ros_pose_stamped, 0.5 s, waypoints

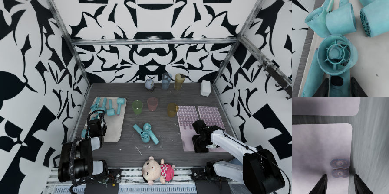R 147 -263 19, 0 0 -100, -100 -1 0, 41. L 307 393 33, 72 30 -63, 3 -92 -40, 34. Camera -119 66 887, 62 -1 -78, -1 -100 0
right_pose: {position: {x: 0.1469, y: -0.2634, z: 0.0187}, orientation: {x: -0.709, y: 0.705, z: 0.001, w: 0.002}}
right_gripper: {position: 0.0410}
left_pose: {position: {x: 0.3072, y: 0.3932, z: 0.0334}, orientation: {x: -0.900, y: 0.068, z: -0.385, w: 0.195}}
left_gripper: {position: 0.0345}

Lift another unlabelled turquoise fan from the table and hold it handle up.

right_pose: {position: {x: 0.1469, y: -0.2634, z: 0.0187}, orientation: {x: -0.709, y: 0.705, z: 0.000, w: 0.002}}
right_gripper: {position: 0.0414}
left_pose: {position: {x: 0.2829, y: 0.3867, z: 0.0363}, orientation: {x: -0.911, y: 0.071, z: -0.361, w: 0.187}}
left_gripper: {position: 0.0438}
